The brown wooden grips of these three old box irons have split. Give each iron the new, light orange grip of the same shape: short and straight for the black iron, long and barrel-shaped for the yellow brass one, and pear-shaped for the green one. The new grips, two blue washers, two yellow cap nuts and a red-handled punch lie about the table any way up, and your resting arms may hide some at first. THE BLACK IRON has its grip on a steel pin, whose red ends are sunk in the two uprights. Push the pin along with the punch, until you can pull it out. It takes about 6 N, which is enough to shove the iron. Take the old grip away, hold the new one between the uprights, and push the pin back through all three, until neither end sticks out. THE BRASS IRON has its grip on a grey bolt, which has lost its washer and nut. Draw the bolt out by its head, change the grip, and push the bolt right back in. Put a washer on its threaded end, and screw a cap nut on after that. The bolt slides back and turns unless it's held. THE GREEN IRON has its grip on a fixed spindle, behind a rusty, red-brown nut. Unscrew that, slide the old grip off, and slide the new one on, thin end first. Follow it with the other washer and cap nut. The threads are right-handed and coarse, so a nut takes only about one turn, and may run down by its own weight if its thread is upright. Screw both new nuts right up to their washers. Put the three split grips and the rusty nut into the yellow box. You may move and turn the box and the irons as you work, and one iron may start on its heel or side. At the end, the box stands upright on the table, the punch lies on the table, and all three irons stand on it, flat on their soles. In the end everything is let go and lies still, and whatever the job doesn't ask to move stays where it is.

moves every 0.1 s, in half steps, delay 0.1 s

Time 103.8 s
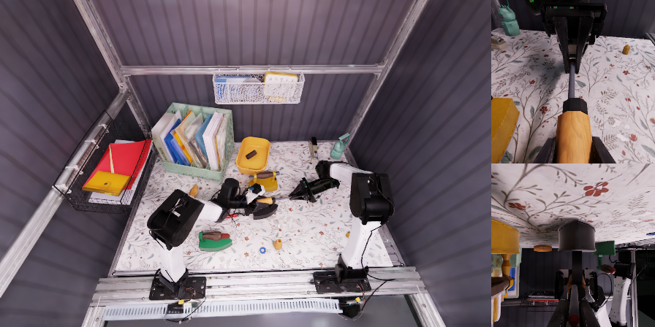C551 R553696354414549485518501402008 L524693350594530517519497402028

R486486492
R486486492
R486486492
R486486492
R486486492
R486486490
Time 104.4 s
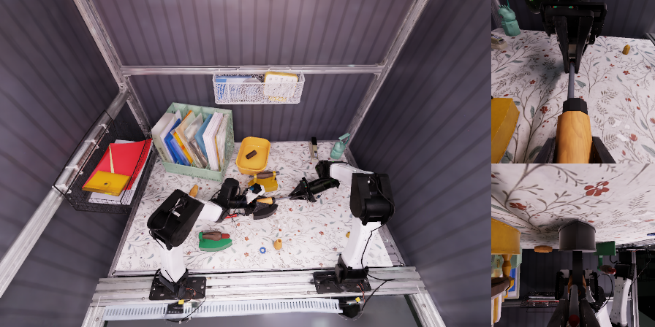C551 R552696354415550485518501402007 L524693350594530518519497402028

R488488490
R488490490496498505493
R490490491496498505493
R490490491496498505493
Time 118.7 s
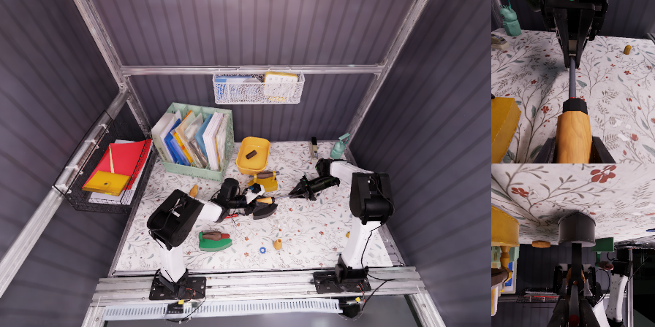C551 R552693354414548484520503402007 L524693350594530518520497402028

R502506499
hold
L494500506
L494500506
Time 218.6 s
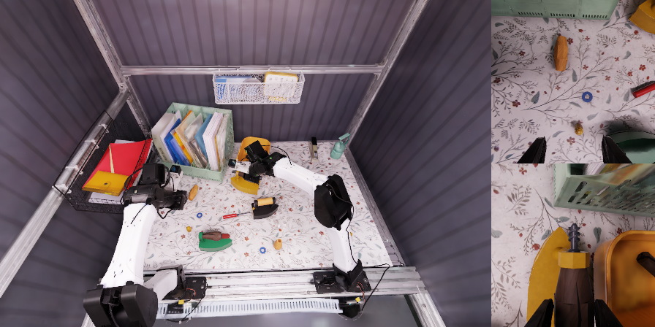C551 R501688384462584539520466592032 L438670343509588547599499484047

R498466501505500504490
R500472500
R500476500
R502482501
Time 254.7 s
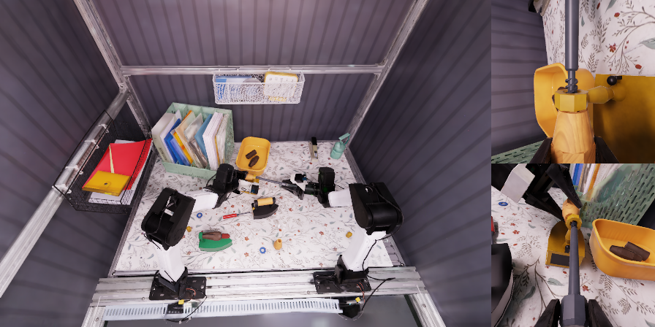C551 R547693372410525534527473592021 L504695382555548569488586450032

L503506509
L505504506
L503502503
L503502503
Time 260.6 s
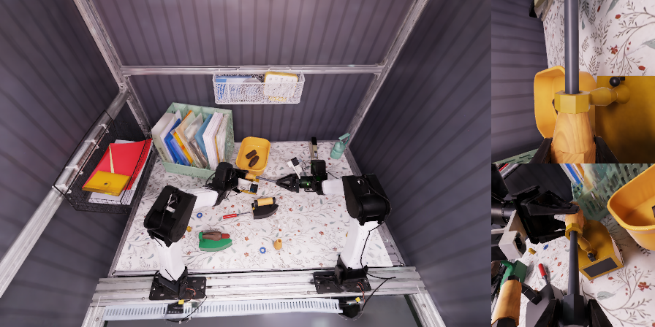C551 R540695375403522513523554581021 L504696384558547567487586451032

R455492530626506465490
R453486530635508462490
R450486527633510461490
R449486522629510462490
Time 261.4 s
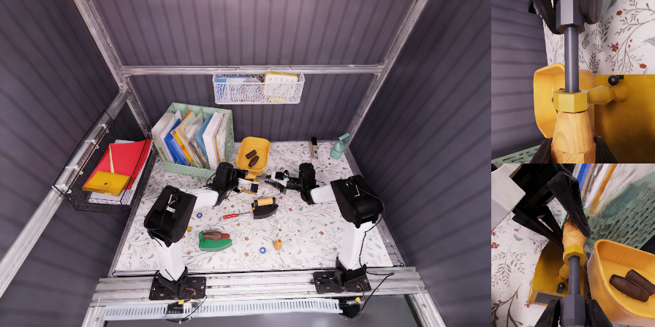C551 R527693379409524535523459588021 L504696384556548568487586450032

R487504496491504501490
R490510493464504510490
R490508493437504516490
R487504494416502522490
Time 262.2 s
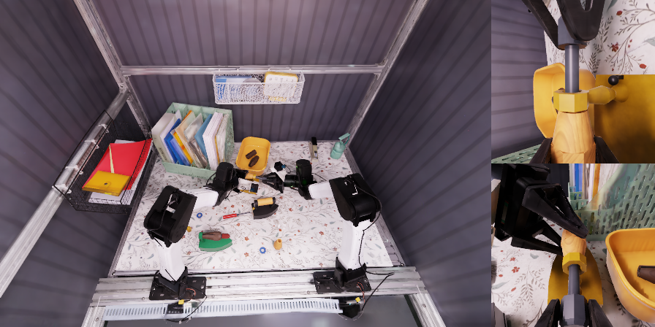C551 R524694380406526524526505596021 L504696384556548568488586450032

R489494495399500528490
R490494497404500527490
R490494499417500525490
R490492499429500520490
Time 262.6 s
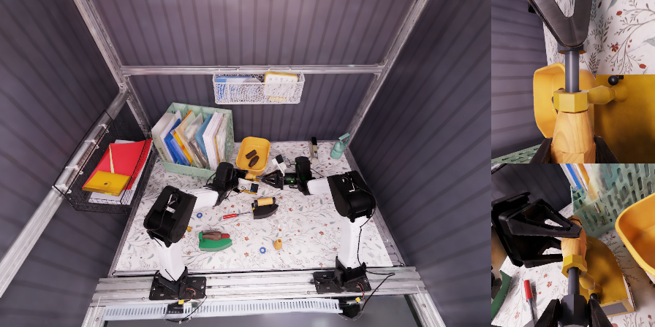C551 R524695380403522512522553582021 L504696384556548568488586450032

R488490498438502517490
R487490500443502516490
R487490502447500517490
R487490502449500518490
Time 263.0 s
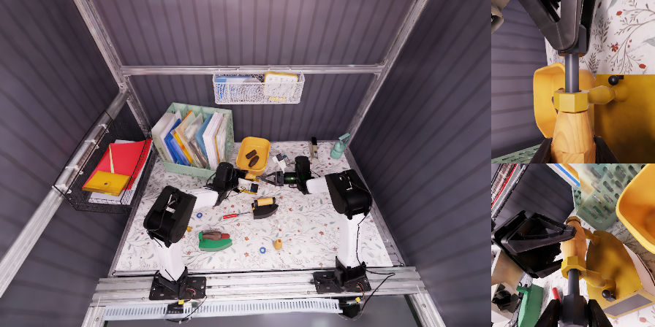C551 R523695380402516506517579559021 L504696384556548568488586450032

R487488502451500516490
R487488502451502516490
R485492502460502513490
R484498499470500510490
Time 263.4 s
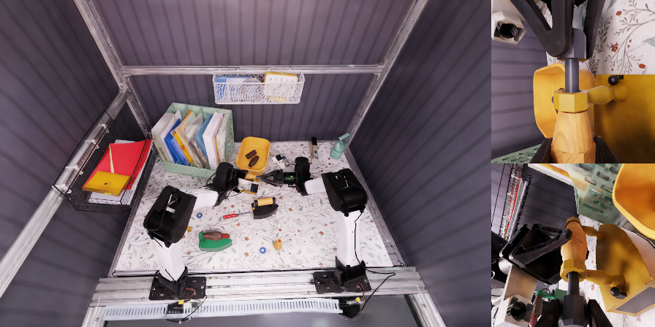C551 R522696380401510503510593536021 L504696384556548568487586450032

R487496500484502505490
R489496501493502504490
R489498501
R491498501
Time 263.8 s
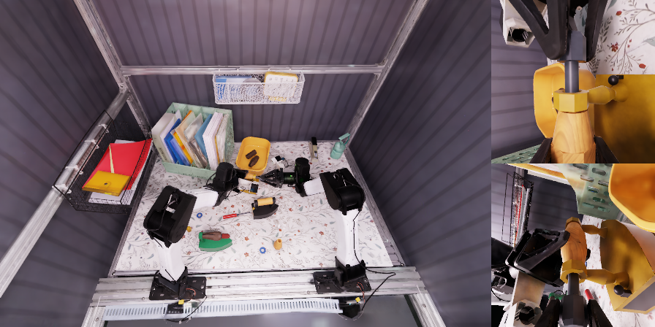C551 R522696380400507501507597525021 L504696384556548568487586450032

R491498501
R491498501
R491498501
R491498501
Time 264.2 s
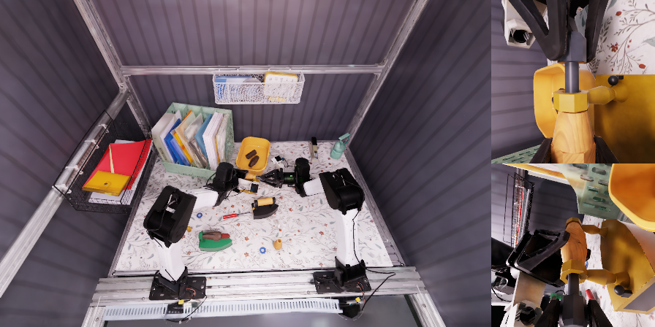C551 R522696380400507501507597524021 L504696383556548568487586450032

R493498502
R494498500
R498498501
hold
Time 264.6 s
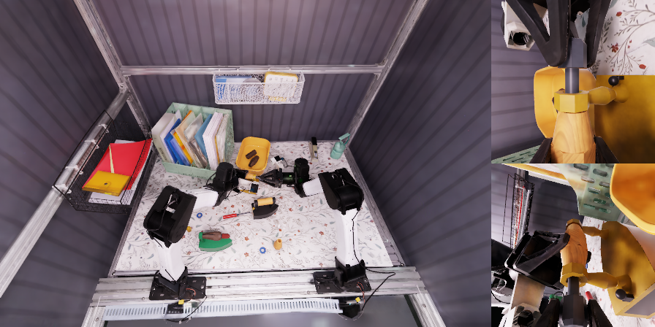C551 R521696380400507502507596525021 L504695383556548568487586450032

hold
hold
R502508501521500494490
R502516501540500487490 L499500502499498498490
R503514503578502476490
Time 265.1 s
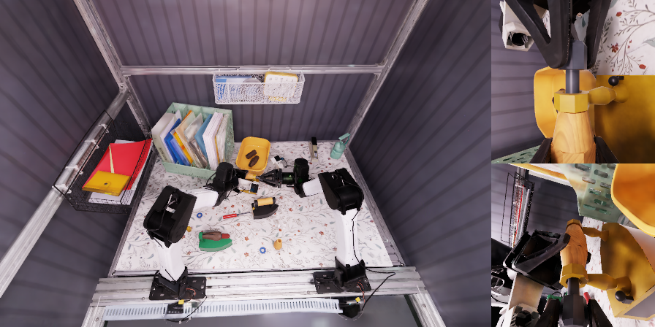C551 R521696380400507503508595531021 L504695383556547568487586450032

R505512506607502466490
R504506507632502459490
R505500512649504456490
R507496512658504454490
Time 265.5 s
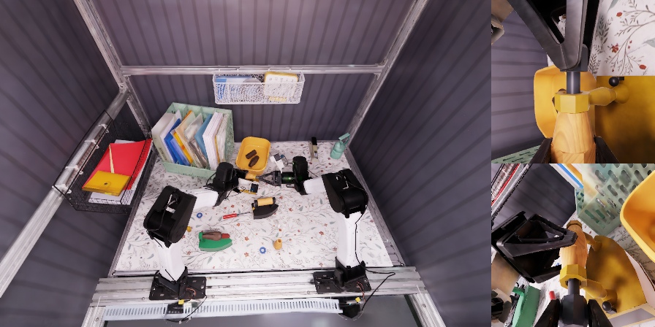C551 R520696381402517508518567572021 L504695383556547568488586450032

R510490516663504453490
R510492514651506456490
R512492508640506459490
R511494505597504469490
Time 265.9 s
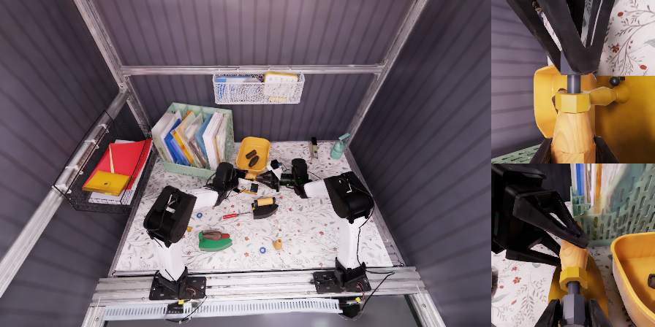C551 R520694381406524525525496597021 L504695384556547568488586450032

R512498502558504480490
R512498502527502487490
R512498502512504493490
R513502498485504500490
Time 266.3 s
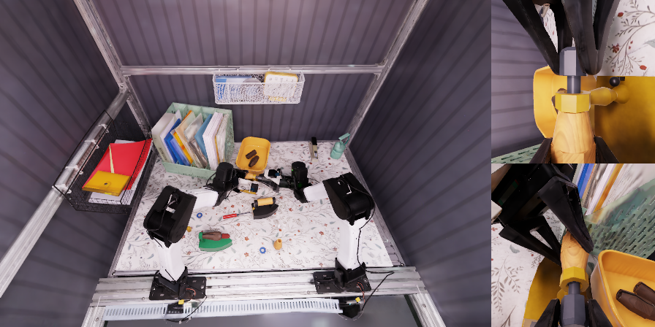C551 R520693381408522532523463590021 L504695384556547568489585449032

R514506496463504503490
R512504495441504509490
R507504496424502515490
R506502495413500517490
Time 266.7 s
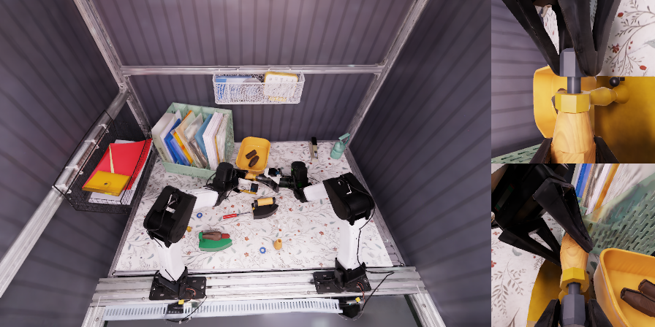C551 R519694381408523531524473593021 L504695383556547568489585449032

R506502495411498519490
R506500495408498520490
R505500497409498523490
R505500497409498523490
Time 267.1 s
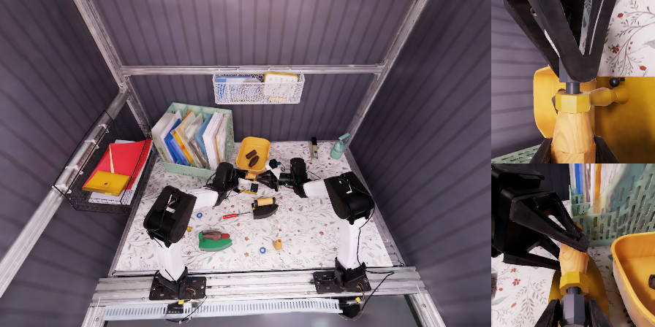C551 R519694382406525522526510596021 L504695383556547568489585449032

R502498499409498523490
R504496499409496523490
R504494499411496523490
R506492500411496523490
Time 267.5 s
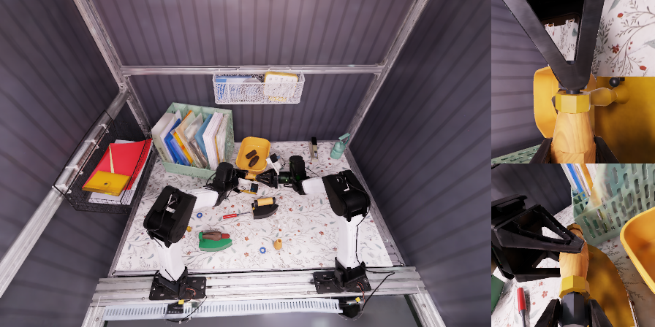C551 R517695382403522513523549584021 L504695383556547568489586449032

R506490500413496524490
R506490502413496524490
R505486504415496524490
R505486504418496523490
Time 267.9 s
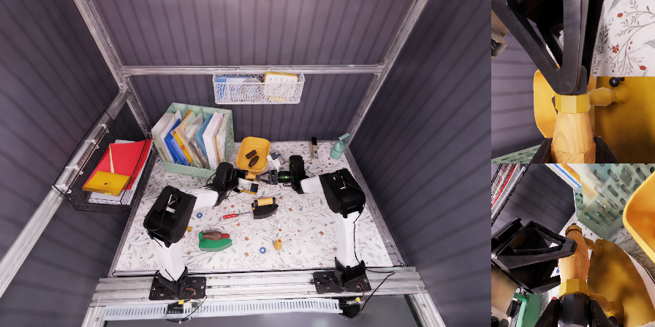C551 R517695382401515506516580558021 L504695383556547568489586450032

R505486504420496524490
R501492502432496519490
R499498502446496513490
R501498502464498508490
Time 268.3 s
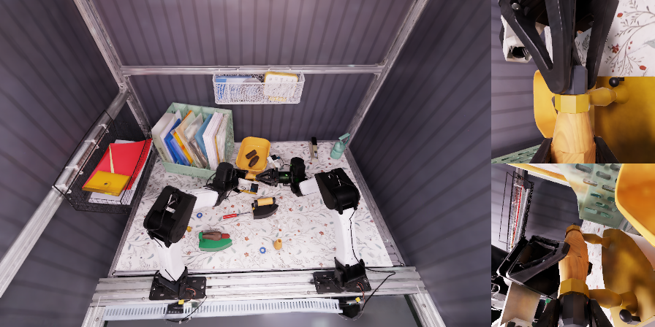C551 R517696381400506502506596526021 L504695383556547568488586450032

R503498503478498504490
R503498503489498503490
R503498503493498502490
R503498505
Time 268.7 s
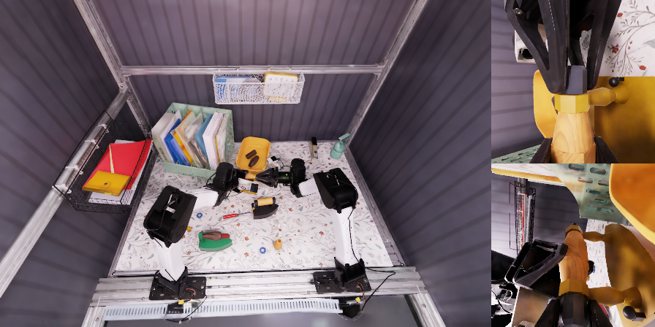C551 R516696381400504501504599515021 L504695383556547568488586450032

R503498503
R503498503
R503498503
R503498503
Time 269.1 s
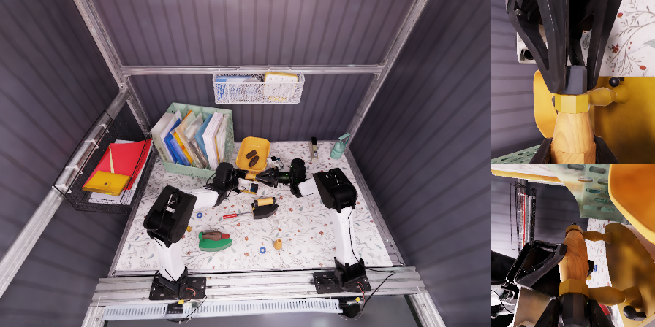C551 R516696381400503501503599513021 L504695384556547568488586450032

hold
hold
hold
hold
R500500500501500498520 L500502500500500500520
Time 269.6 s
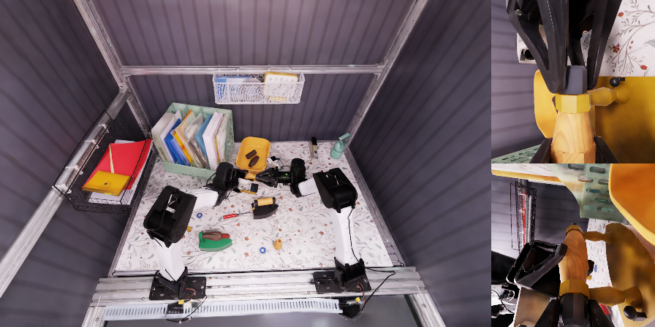C551 R516696381400503500503599513021 L504695384556547568489586450032

R500500500501500498520 L500502500500500500520
R500500500501500498515 L500500500500500500514
R501508496
R501508496494502498500
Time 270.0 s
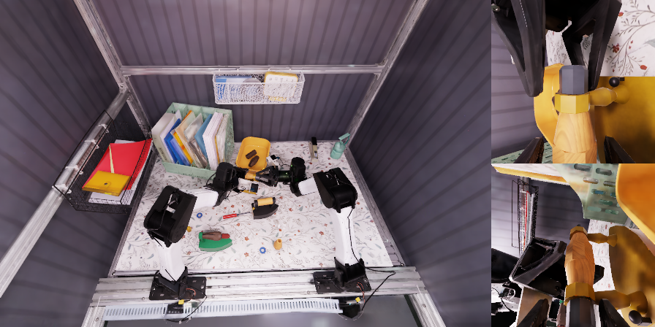C551 R516695382400503499502599517040 L504695384556547568489586450050

R501508496494502498500
R501506496494502498500
R503508497494502498500
R516504495496500499500 L491496489
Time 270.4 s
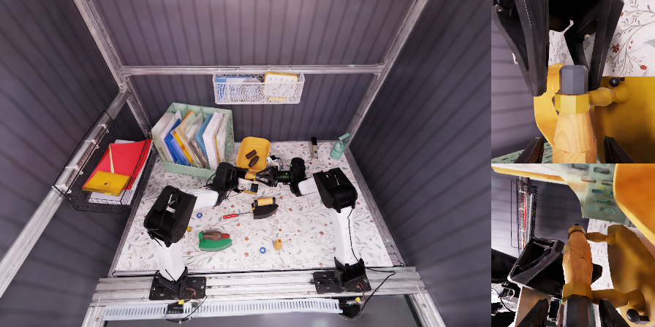C551 R516696382400503499503599515040 L504695384556547568489586450050

R529500494498498499500 L481494480498500501500
R551496499 L454490451482490497500
R568488502502500501500 L432474427469482491500
R555484504506502502500 L394468403443458481500
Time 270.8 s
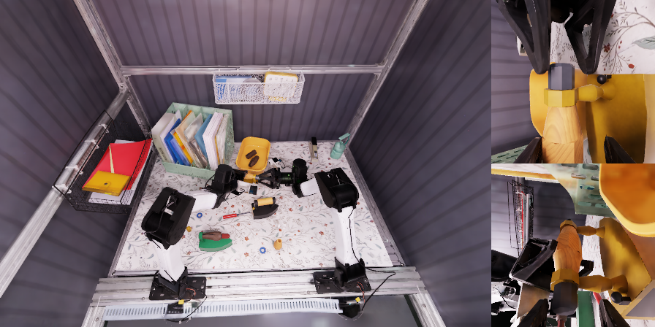C551 R521698381400504500504599512040 L501696379556549567489584447051

R534482500506500502500 L369468395423438470500
R516478503513506498521 L357466392415422464500
R513474504521514494521 L351474386409410462500
R517458499534528483511 L353486378409402462500
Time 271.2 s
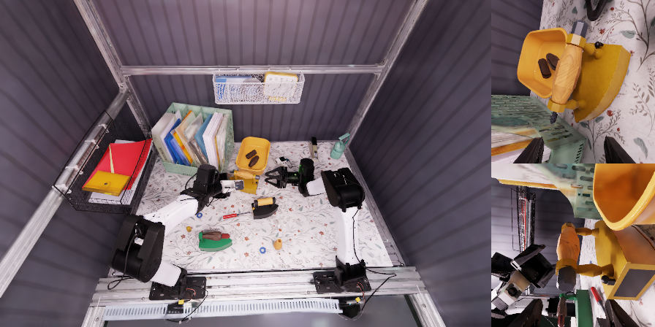C551 R527697382400505503505599513055 L483684368546560566520566427051

R518448495544540474500 L356490377411398462500
R496444457551536455500 L362478383419394463500
R474446427554530439500 L365468388426390463500
R438460387554506426500 L375466395437392466500
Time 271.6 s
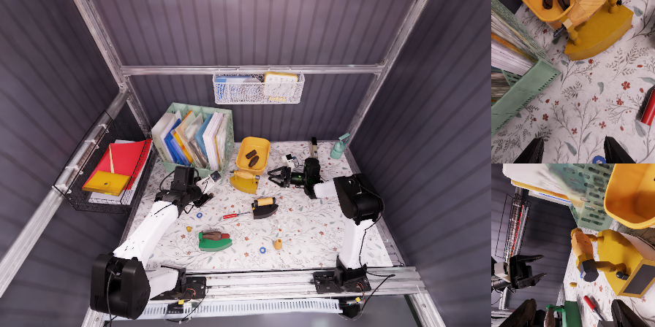C551 R529687377403516521521593530060 L461678355528576559566529431051

R423480368548490416500 L385466402445396469500
R427508363543474407500 L408472418457414476500
R434526361539462399500 L426472434468430482500
R436526368544448398500 L454482451480456490500
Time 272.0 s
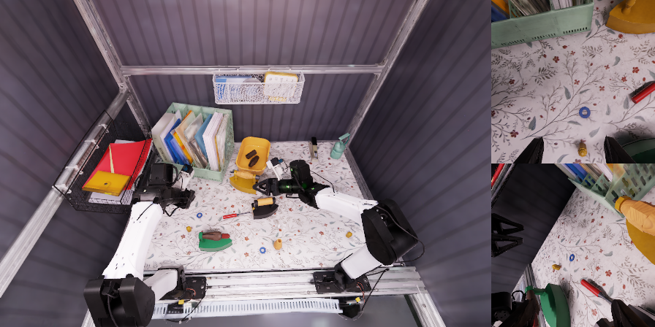C551 R513675354411542520545568558060 L443672347514585550595504468051

R438526368545436401500 L471484464489472495500
R440540373544428403500 L485488474494486500500
R439562383542424402500 L489484480498490501500
R434582394538426409500 L490484484499494502500
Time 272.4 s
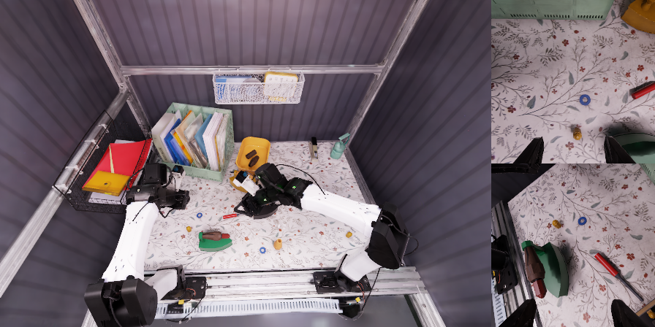C551 R495671332431572506538529588060 L439672344511588546598498481051

R432582402535430419500 L491482487501494502500
R444566429527444439500 L491482489501496504500
R454550451522458456500 L491482489
R482532478514476473500 L492484491
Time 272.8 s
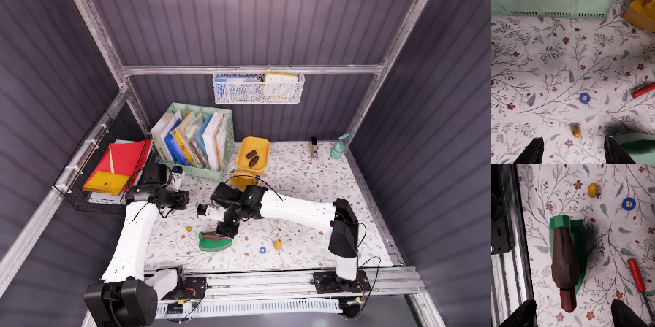C551 R478680315459591499508505600060 L439671343511588546598498482051

R495520494509490484500 L494492492
R504514501503496489500 L495500494
R501510504502500492500
R497508503
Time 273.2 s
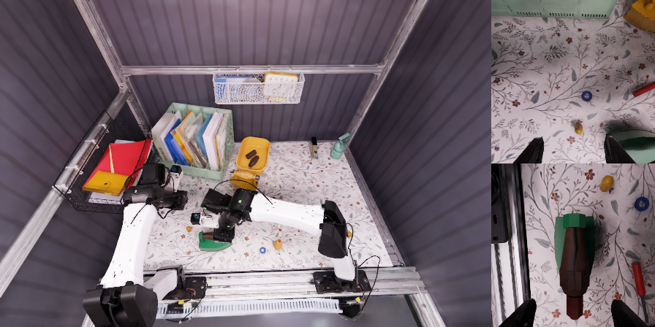C551 R476681313466594501500500600060 L438670342509588546599499483051

R497510503
R495510503
R493510502
R496510501
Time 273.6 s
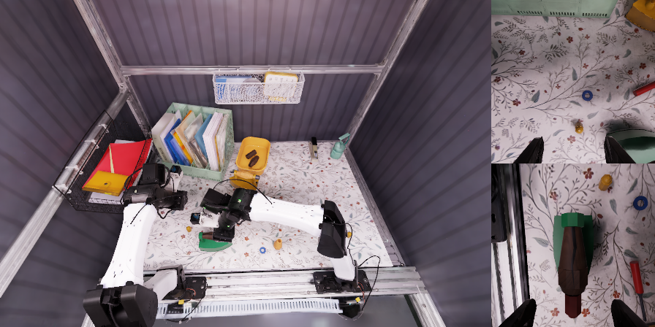C551 R476681314467594501500499600060 L438670342509588546599499483051

R498508499
hold
hold
hold
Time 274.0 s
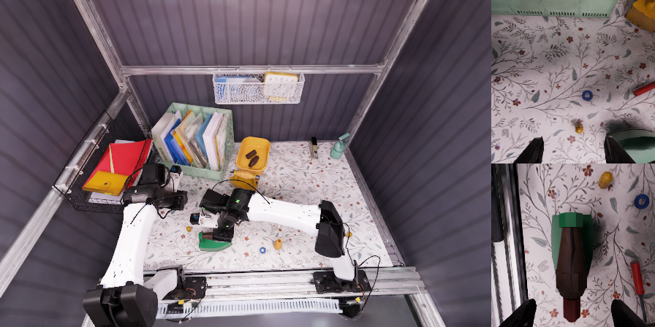C551 R476683314468595501501499600060 L438670342509588546599499483051

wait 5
R489506501501500504500
R478510504501500509500
R472532502502500507500
R471556499
R478568497498500499500
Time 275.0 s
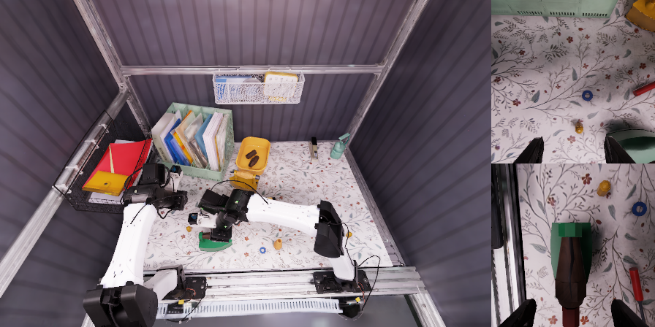C551 R473684314465594502501498600060 L438670342509588546599499483051

R486570498
R490548499
R494530500500500500500
R496514501
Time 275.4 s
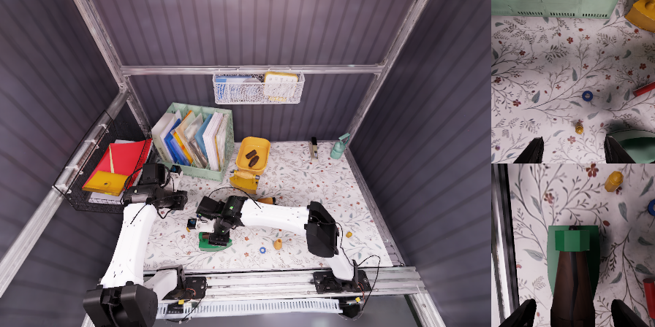C551 R471692314467595501500499600060 L438670342509588546599499483051

R496512499
R498508499
R498506499
R498506501499500502461
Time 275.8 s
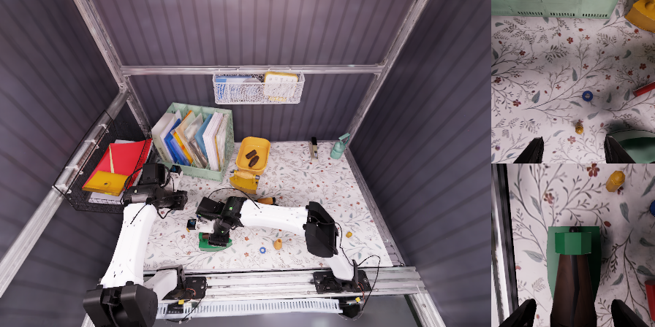C551 R471693314468595501500499600060 L438670342509588546599499483051

R498506501499500502461
R500508500500500500479
R500508500500500500490
R500506500500500500490
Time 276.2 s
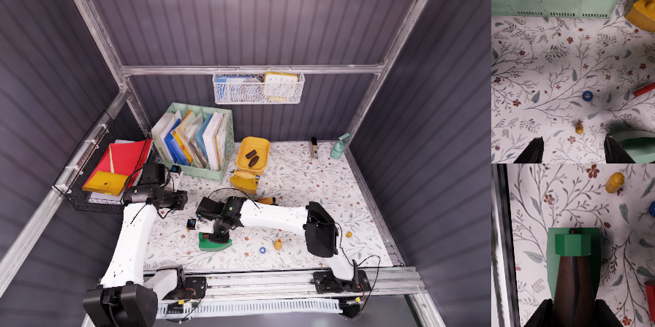C551 R471693314467594501500499600033 L438670342509588546599499483051

R500508500500500500490
R504502499
R509496497499500496490
R511476497
R514458496498500493490
R514436496
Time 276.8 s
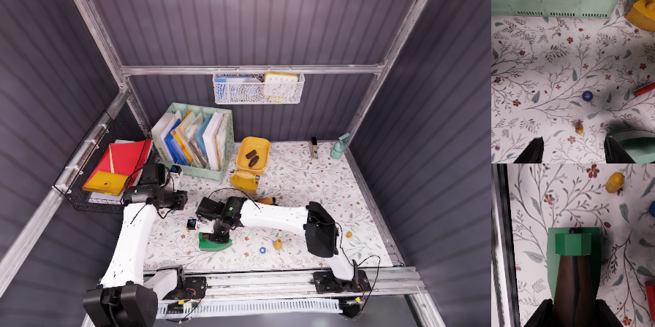C551 R471693313468595501501499600033 L438670342509588546599499483051

R509418499
R502402499501500504490
R498390501503500509490
R493394502504500516490
